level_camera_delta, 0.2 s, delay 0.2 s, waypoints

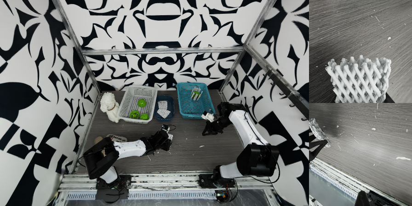R 298 733 353, -50 86 -8, 85 50 12, 0. L 86 841 348, 55 72 42, 81 -34 -47, 42. Camera 907, 0 78 63, 100 0 0

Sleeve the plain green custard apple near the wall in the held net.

R499500501500500500500 L522472508536536478499
